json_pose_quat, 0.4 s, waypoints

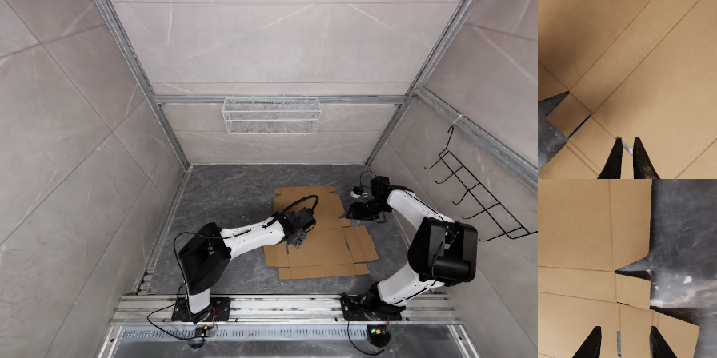R 334 -322 79, 16 25 -95, 4 -97 -25, 42. L 252 -50 77, 31 -25 -92, -70 -71 -4, 9. Camera -51 66 801, 65 -1 -76, 0 -100 0
{"right": {"position": [0.334, -0.322, 0.079], "rotation": [0.126, -0.989, -0.012, -0.082], "gripper": 0.042}, "left": {"position": [0.252, -0.050, 0.077], "rotation": [0.057, 0.905, -0.374, 0.196], "gripper": 0.009}}

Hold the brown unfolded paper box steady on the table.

{"right": {"position": [0.332, -0.321, 0.079], "rotation": [0.130, -0.989, -0.012, -0.075]}, "left": {"position": [0.234, -0.092, 0.073], "rotation": [0.062, 0.890, -0.431, 0.134], "gripper": 0.000}}
